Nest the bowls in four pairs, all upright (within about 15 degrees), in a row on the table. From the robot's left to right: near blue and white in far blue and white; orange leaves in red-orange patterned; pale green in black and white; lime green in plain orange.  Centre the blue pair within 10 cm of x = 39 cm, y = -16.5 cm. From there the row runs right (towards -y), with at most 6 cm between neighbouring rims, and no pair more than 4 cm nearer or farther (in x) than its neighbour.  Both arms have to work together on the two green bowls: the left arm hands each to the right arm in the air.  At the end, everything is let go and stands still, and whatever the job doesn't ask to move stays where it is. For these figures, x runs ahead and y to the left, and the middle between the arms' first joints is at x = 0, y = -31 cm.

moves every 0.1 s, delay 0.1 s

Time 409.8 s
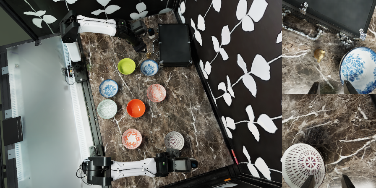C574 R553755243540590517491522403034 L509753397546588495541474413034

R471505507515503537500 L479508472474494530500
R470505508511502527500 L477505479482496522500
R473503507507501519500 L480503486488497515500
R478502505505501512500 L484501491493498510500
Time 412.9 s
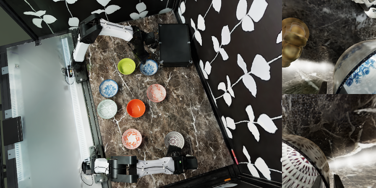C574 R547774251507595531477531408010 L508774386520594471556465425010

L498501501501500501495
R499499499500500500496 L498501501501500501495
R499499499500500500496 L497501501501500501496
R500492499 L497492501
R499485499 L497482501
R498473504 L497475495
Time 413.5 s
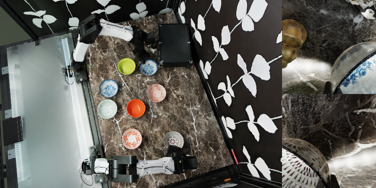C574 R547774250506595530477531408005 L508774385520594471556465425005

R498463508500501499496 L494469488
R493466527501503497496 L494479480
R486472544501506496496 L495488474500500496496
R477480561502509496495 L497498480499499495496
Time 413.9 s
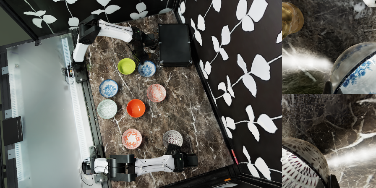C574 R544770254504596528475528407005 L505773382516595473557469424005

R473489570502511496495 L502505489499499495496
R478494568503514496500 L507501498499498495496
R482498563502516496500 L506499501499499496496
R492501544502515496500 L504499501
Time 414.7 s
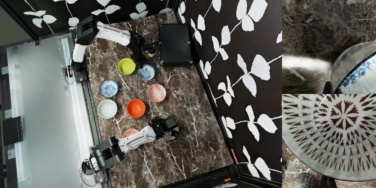C574 R528772286508596528463529411000 L504774377519594471555466424005

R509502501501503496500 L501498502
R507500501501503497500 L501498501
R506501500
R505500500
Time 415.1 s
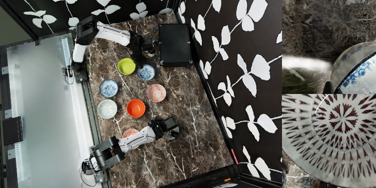C574 R529773287510595528462530413000 L504774377519594471555466424005

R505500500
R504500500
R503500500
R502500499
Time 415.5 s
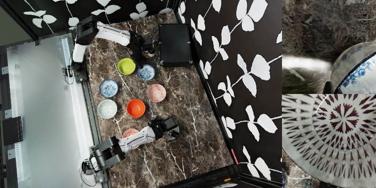C574 R530773287512595529462531413000 L504774377519594471555466424005

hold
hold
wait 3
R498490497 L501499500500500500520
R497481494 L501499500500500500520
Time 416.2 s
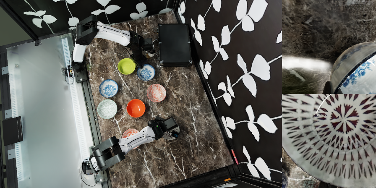C574 R530773287513595529462531413000 L504774377519594472555466424007

R499467481 L500499499500500500515
R504453470
R516457452501499499534 L497491501
R521469441501497500534 L495483504
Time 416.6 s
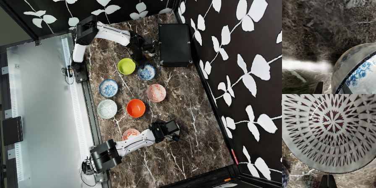C574 R531766280513595527459530414006 L505774378520594473555466424024

R514487449500495502522 L492470501
R506498463500493503500 L490460497
R499502487501492503500 L488460474500500501510
R496502500502492504500 L484466452500500502510
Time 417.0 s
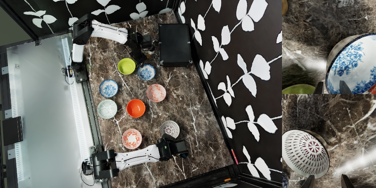C574 R538761261515596525458529414034 L503764377523594474555465424028

R497500505503494503500 L479477429500500504506
R498498505503496502500 L476485417499499505500
R498498506503497502500 L475495419500496505500
R498499506503497502500 L475501423500493505500
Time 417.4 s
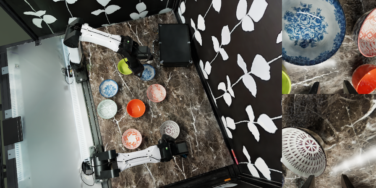C574 R538761262513596526460529413034 L498756350521593471549464421033

R499499504502498501500 L477505425501492505500
R499500503 L481505424501491503500
L486505423501491502500
L490507420501491501500
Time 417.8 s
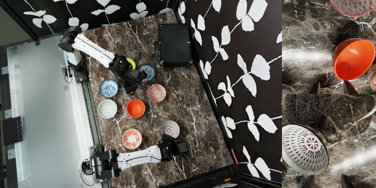C574 R537761263512595527462530413034 L488755323519594472550466420033

L492512420501492502500
L490517421502492502500
L489519425503492502500
L488520429503493502500
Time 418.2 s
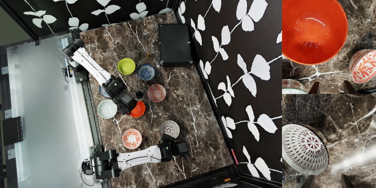C574 R537761263512595528462530413034 L485756298519594471551465421033

L491519449504493503500
L494518467504494503500
L497517489505494503500
L500515501506495503500
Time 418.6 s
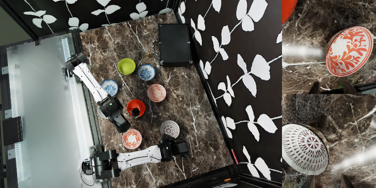C574 R537761263512595528462530413034 L481758278520593469552463423033

L501515505506496503500
L501515504505498502500
L500516503504498502500
L500516503504499503500
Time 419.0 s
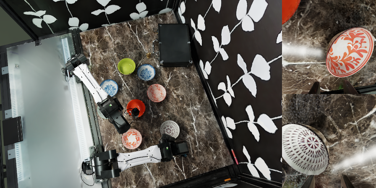C574 R537761263512595528462530413034 L481758278521593471554464424033

L500515503504499502500
L500510502503499502500
L500502501
L501497500
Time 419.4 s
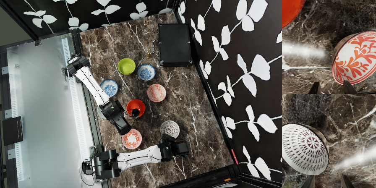C574 R537761263512595528462530413034 L481762279519595475556469423033

L501496499
L500497499
L500498500
hold
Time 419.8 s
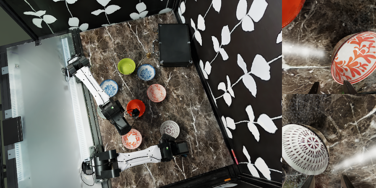C574 R537761263512595528462530413034 L481762279519595475556468424033

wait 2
L501505499
L502510497
L505522495
L508534492
L508537492
L507534494
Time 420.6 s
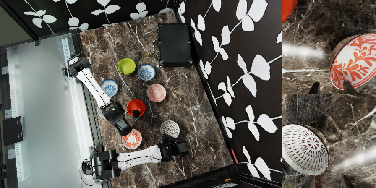C574 R538761263512595528462530413034 L482766277519595475556468423033

R501506502 L505522496
R502512504 L504512498
R504525509 L502509499
R504537514 L501509501
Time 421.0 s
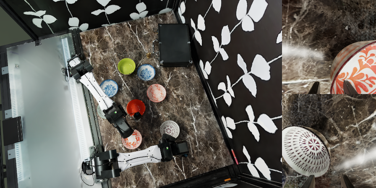C574 R539763263513595528462531413034 L483771276519595474556468424033

R503537514 L501509501
R504530512 L500510502
R505515506 L500509502501501501466
R504506503 L500508502501500501466
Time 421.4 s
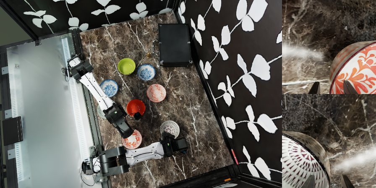C574 R539772267511595528462530413034 L483771276519595474556468424024

R501503502 L501504501500500500486
R498504501 L500503502
R497504501 L499503503
R496504501 L499503503
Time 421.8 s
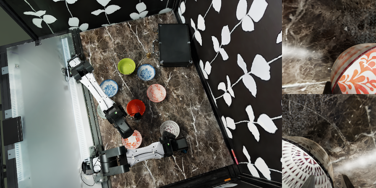C574 R540773267513595528462531413034 L484772275520594474556467424004

R497504501500499501466 L499494503
R498503501500499501466 L499485503
R499501500500500501487 L504470512
L509455519
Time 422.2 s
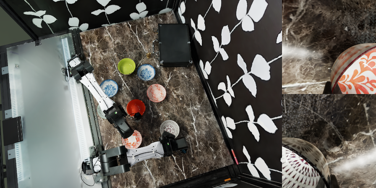C574 R540774267512595527461530413005 L483772276519595475556469423004

L522443537
L531433552497501498496
R500491501 L538425562495502496496
R500482501 L540420565493503494496
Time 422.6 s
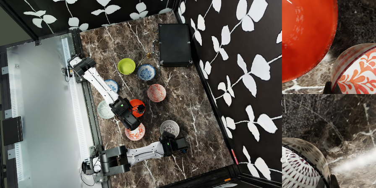C574 R540774267512595527461530413005 L490767290514597482560477424004

R497473508 L538432565492505494496
R497466516 L536446565493507494496
R488473536501500497496 L534466565494508495496
R480481552502500496496 L534479565494508495496
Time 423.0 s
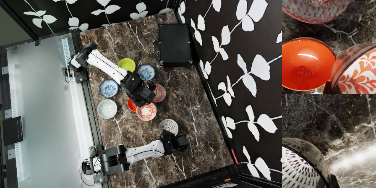C574 R537771270508596526461527412005 L505756316516597481562475426004

R479489551502501496496 L533486561494508494496
R485495542503503495496 L532492556494508494496
R499500521503505494496 L526492539495508494496
R509502508503506493496 L520494524496508495496
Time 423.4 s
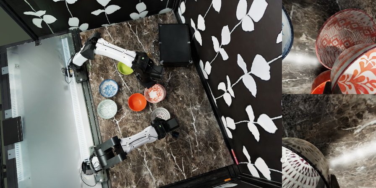C574 R527773286504596526465526410005 L515757341516597480563474427004

R512498502502505493496 L513492503495508495496
R508497499501504495496 L509485491495507494496
R506497497500503496496 L508479485494506493496
R506497496500503497496 L508478486494505493496
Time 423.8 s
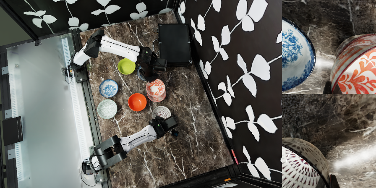C574 R529774288509595528463530412005 L517761348514597480561476425004

R505496496500503497496 L508478486494504493496
R504496496499502497496 L508478487495504493496
R503497497499502497496 L508479488495503493496
R503496497 L507482490496502494496
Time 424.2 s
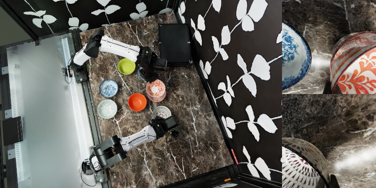C574 R529774288509595529462530412005 L518760347515596478559473424004

R503496496 L504486494498501496496
R503497497 L502489498499500497496
R501497499 L501491500
R501497501 L500493501
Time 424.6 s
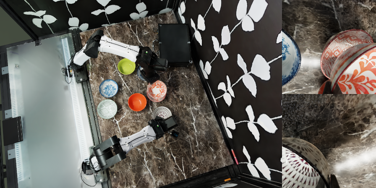C574 R530774287511596527462529412005 L519757345518595475557469424004

R500497501 L500495501
R500497501
R500497501
R500497502 L499502501
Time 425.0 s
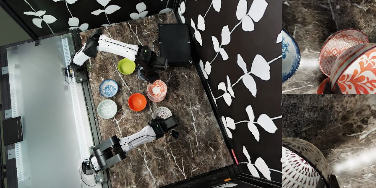C574 R530774287512596527462529412005 L519756345519595475557468424004

R500498502 L500502501
R500498502 L500502501
R500498502 L500502501
R500498502 L500502501
R500498502 L499502501
R500498501
R500498501 L500502501
R501498502
R501498502
R501499502
R501499502
R501499502501500500520
R501499501501500500520
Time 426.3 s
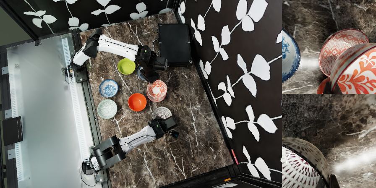C574 R530773286512596526462529412007 L519756345519595475557468424004

R501499501501500500515
hold
R501503499
R500503499
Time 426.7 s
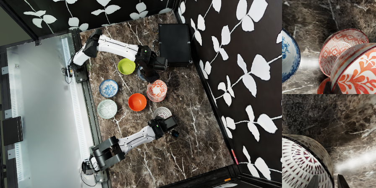C574 R530772287512595528462531413024 L519756345519595475557468424004

R499496496 L500508500
R497490494 L501515499
R492478492498499501500 L501527499499500500496
R487468490 L503535498498500500496
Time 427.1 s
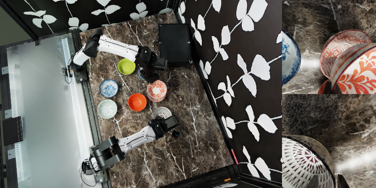C574 R530771287512595528462531413024 L519758345519595475557469424004

R469472502497496502510 L504533498
R453483513494493503510 L507526496497500498496
R435496525491491505506 L507517495497501498496
R423506530489490507500 L505513496
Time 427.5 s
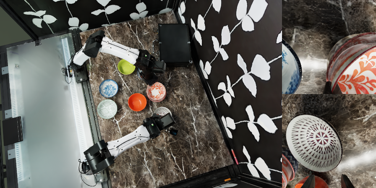C574 R521759293513595530469532411034 L519766345520595475556468424004

R425509525488493507500 L503510496
R433507521488495505500 L501510496
R451506511490498503500 L499510496498501503496
R465506503491500502500 L498510497498501503496
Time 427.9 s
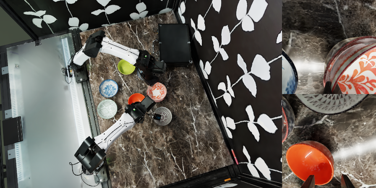C574 R500760304505597525479526406034 L520766344522594474556467424004

R482507494492502502500 L498510497499500503520
R492507489493503501500 L499508498499500502520
R495507488494502501500 L499505499500500501516
R496506490495501500500 L497506502
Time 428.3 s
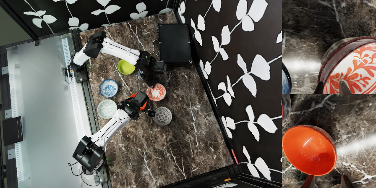C574 R495760306504597522478523405034 L521767343522593471555464425023

R495506490495501500500 L496506503502500503500
R495506490495501500500 L495506504502500503500
R495506491495500501500 L494498506502500503500
R497504494497500501500 L493489508502500502500
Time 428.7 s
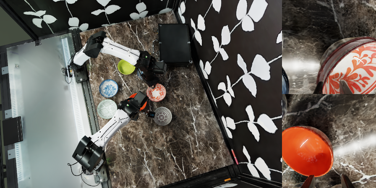C574 R494760305504598520477520405034 L521767343522593471555464425023

R499502497 L485477511
R499502499 L478467515
L455469517502500501510
L435473517501500499510
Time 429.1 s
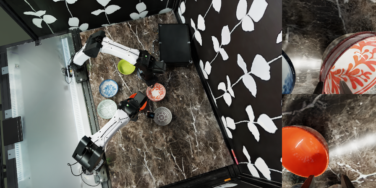C574 R494761303504598518477518404034 L517766344518594472556466424026

L421479516501500498506
L424482512500500494500
L429485510500500492500
L429488509500499491500
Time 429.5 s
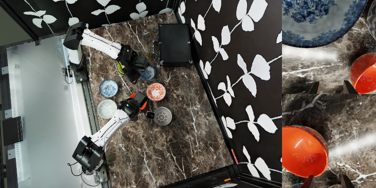C574 R494761303504598518477518404034 L485763351512596473558471424034

L428489507500499492500
L427491508500499493500
L431493508500499494500
L432496509501498496500
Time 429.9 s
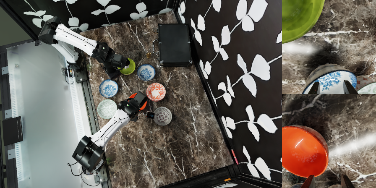C574 R494761303504598518477518404034 L463762352517595473556468423034

L445498508501498498500
L456500509501497499500
L475501508502497500500
L487501506502497500500
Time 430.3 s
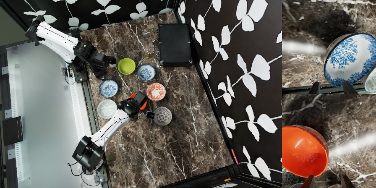C574 R494761303504598518477518404034 L446761353519594472554466423034

L495500504
L497500503
L498500503
L498500502
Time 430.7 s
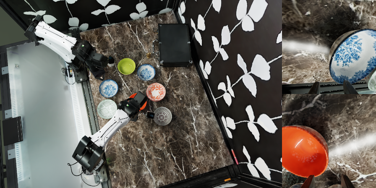C574 R494761303504598518477518404034 L444761354519595474556468424034

L498499502
hold
hold
hold
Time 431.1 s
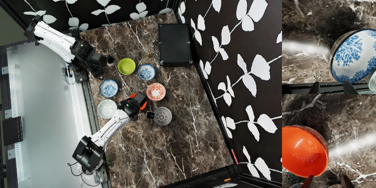C574 R494761303504598518477518404034 L444761355520595474556468424034

hold
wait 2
R500506501 L501506497
R501512503 L502512495
R501524506 L505524490
